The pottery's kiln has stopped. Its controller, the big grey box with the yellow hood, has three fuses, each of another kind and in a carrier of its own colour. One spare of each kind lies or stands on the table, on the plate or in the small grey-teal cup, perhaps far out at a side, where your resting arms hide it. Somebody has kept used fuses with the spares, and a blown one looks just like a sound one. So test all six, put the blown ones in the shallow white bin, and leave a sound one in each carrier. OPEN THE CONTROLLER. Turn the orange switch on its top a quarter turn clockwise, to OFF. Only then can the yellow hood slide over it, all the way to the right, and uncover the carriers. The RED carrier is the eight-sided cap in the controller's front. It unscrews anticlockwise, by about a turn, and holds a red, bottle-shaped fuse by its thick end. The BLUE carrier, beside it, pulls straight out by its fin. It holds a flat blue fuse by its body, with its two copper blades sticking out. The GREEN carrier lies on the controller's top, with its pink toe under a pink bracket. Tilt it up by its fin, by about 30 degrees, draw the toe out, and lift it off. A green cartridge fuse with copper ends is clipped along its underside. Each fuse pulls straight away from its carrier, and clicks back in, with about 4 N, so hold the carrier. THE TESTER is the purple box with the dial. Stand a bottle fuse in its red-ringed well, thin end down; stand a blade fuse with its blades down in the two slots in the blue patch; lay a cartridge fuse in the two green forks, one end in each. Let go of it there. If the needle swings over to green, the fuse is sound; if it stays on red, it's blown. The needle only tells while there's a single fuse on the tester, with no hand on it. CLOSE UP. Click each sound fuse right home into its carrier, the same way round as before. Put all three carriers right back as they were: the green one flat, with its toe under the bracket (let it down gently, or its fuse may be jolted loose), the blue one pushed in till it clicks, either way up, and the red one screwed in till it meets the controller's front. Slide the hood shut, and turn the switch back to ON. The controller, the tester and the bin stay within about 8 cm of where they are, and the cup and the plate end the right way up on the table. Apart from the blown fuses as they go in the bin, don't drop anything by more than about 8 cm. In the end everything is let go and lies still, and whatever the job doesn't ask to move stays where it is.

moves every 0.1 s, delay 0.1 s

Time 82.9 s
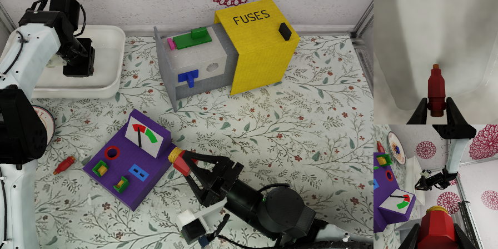C561 R499627299419496558514402513038 L433665386503595532503468595033

L497505503
L498505502
L498504501
L498502500
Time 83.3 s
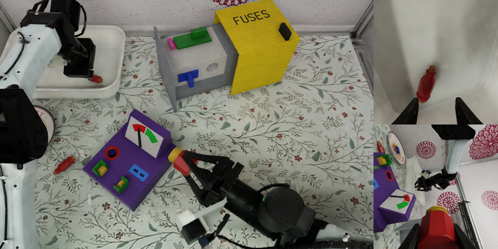C561 R499627299419496558514402513038 L432667387503595532503468595045

hold
L499498500
L499498500
L499498500
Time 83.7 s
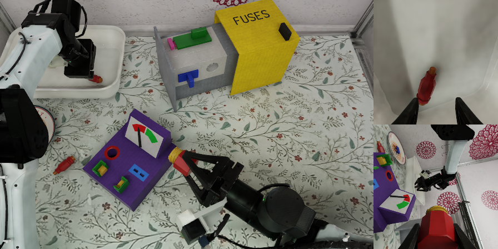C561 R499627299419496558514402513038 L432667387503595532503468595045

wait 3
L500498500
L500498500
L500487499
L500475498501501501500
L500460498505504502500
L499452496507507504500
L497450489510512506500
L495443486514515508500
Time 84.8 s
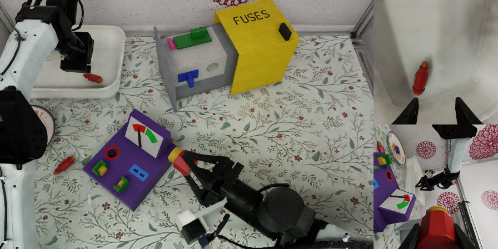C561 R499627299419496558514402513038 L432660387502593536508464593045

L494443484516518510500
L495443489520520511500
L496450489520521511500
L495457487519522512500
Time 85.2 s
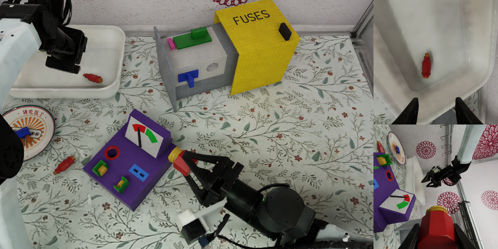C561 R499627299419496558514402513038 L431648379502590544527457586045

L495462486518522511500
L495465485518523511500
L496469484518524510500
L499473483518525509500
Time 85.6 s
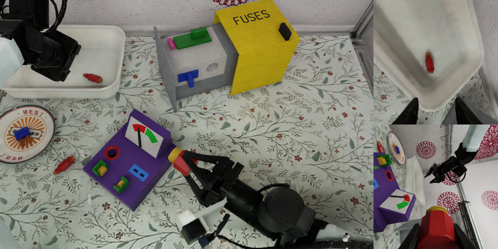C561 R499627299419496558514402513038 L429641371503584554549452573045

L500477482517526509500
L502481481517527508500
L503485480516527508500
L504488479516528508500
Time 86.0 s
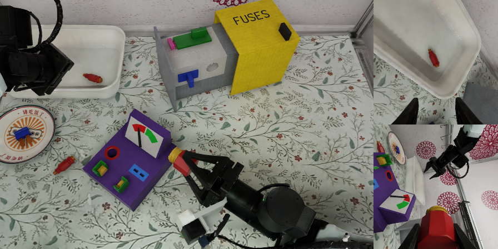C561 R499627299419496558514402513038 L427640361508579560568452554045

L504491478517528507500
L504493477517529507500
L504496475517529506500
L505497475518530506500
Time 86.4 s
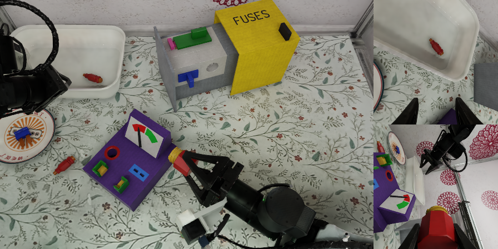C561 R499627299419496558514402513038 L425644351518576563582454532045

L505499474518530505500
L506500473519530505500
L506500473521530506500
L506501472522530506500
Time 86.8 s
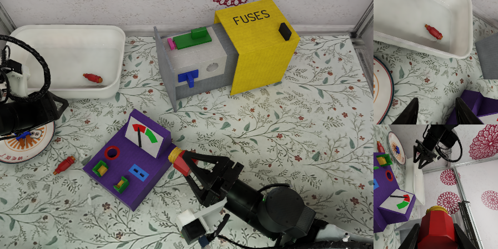C561 R499627299419496558514402513038 L423650340530571563590456507045

L505501472523530506500
L504501472524529506500
L504502472524528508500
L504503472525528509500
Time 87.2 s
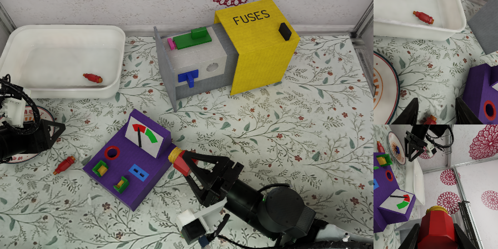C561 R499627299419496558514402513038 L421657330541565564591462481045

L503504473526527510500
L502507473526527510500
L502509473525526511500
L503510475523524511500
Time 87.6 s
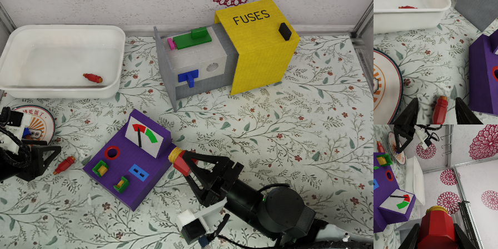C561 R499627299419496558514402513038 L417662321548559565587477457045

L506507480518520507500
L508506482515517505500
L507504485512514502500
L506505485510511501500
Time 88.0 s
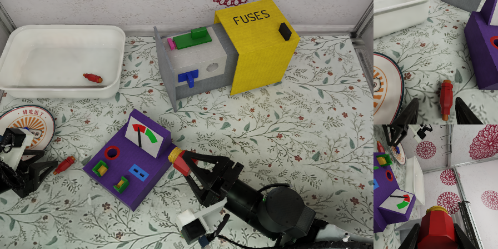C561 R499627299419496558514402513038 L415667316551556565581494441045

L507504486509509499500
L508501489508508498500
L508500491506506496500
L508499492505505495500
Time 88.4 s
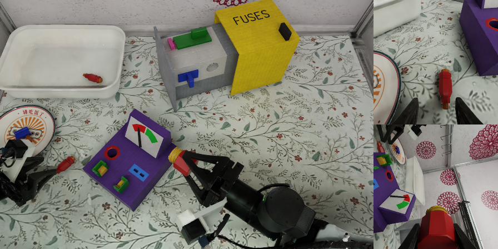C561 R499627299419496558514402513038 L414671313553556564576501435045

L507499492504504494500
L506499492504503494500
L506497493504502494500
L507494496504502494500
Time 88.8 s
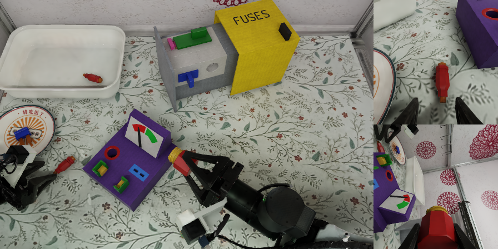C561 R499627299419496558514402513038 L413673311554556562574503433045

L508492497504502493500
L509492497503501492500
L508492498503501492500
L507491499503500493500
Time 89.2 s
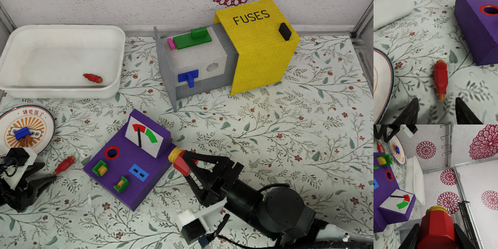C561 R499627299419496558514402513038 L413673311555556562573503432045

L506492499503500494500
L505494499502500495500
L504496499502500496500
L503498499
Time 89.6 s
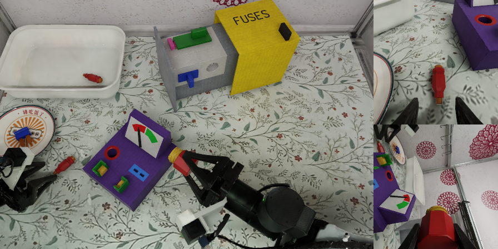C561 R499627299419496558514402513038 L414672311558552563573501432045

hold
hold
hold
hold
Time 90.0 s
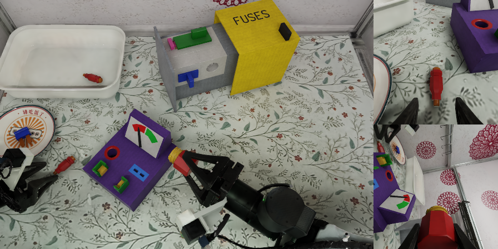C561 R499627299419496558514402513038 L415671310559550563573500432045

R504499503498497500490 L501504504500500502500
R508497505496493501490 L504507509501500503500
R513496508493489501490 L507512514502500503500
R514496507490485501490 L509516518502499503500
R511498506489486500490 L507517517500498502490
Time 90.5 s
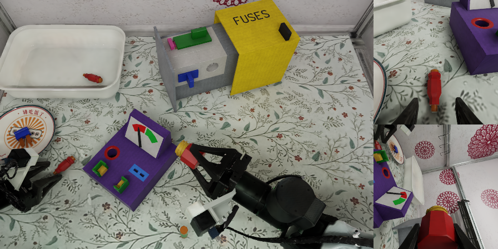C561 R503625302417496556515402515038 L418673312559549564573501431045

R508499505489487500490 L505516516499497502490
R502501500491490500490 L499510513499497503494
R498504497493492500490 L497507510499497504500
R496503495495494500490 L494505508499497504500
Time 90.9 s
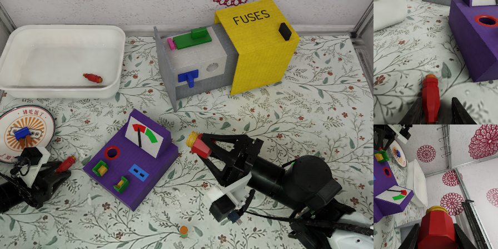C561 R507624306413498549515404523038 L421677314560548563573499431036

R497502497496497500490 L496505506499498504500
R498502499497498499490 L497505504499499504500
R499502500497499499490 L497506503498499504500
L498505502499499503465
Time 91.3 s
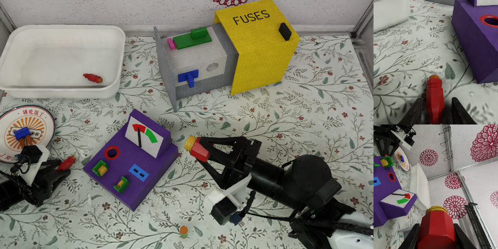C561 R507624304411499546514404526038 L421677315559549564574500432036

L498504502499499502465
L499502501500500501480
R501498501 L499502501499500501480
R501498501 L500494498498500500480
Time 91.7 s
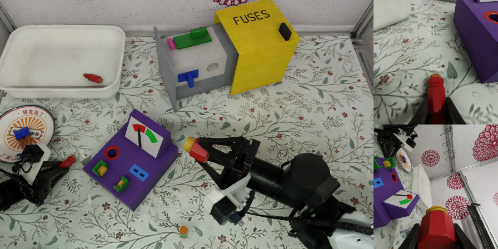C561 R506625304411501546513405528038 L420678316558550564574500433021

L501486497
L505473497498503500490
L510462499500507500490
L518455504503514500490
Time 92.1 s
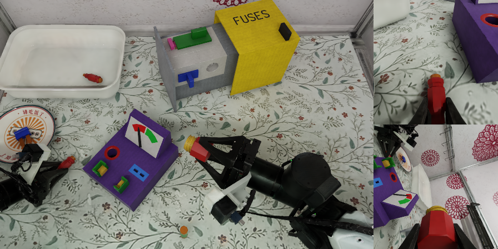C561 R506624305411501546514405528038 L421675315558553563574500432021

L526456505505519500490
L523468501504515499490
L526469500506517498490
L530465502508519498490
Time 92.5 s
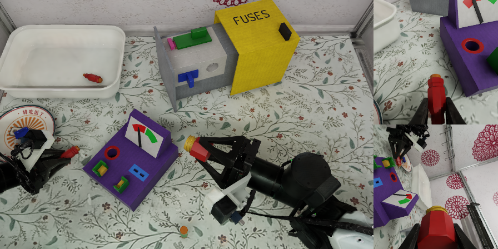C561 R506624305411501546514405528038 L426665317564554555563503422021

L526465505509517498490
L528461506510518497490
L532461503510520496490
L529464503509518495490
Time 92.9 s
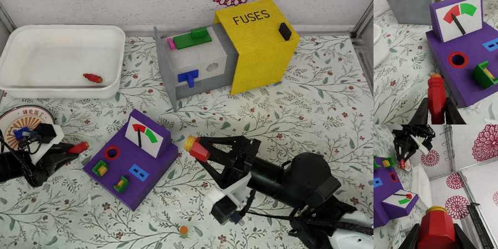C561 R506624305411501546514405528038 L433659319571554545549508413021

L532464502509519494490
L534466499508520494490
L530469499507517494490
L533466499508519494490
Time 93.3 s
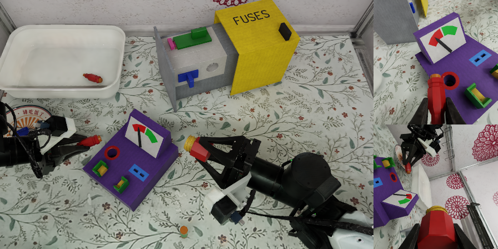C561 R506624305411501546514405528038 L442652321578552534531515406021

L535466497508520494490
L531469498507517493490
L534467495507518493490
L536467494507519493490
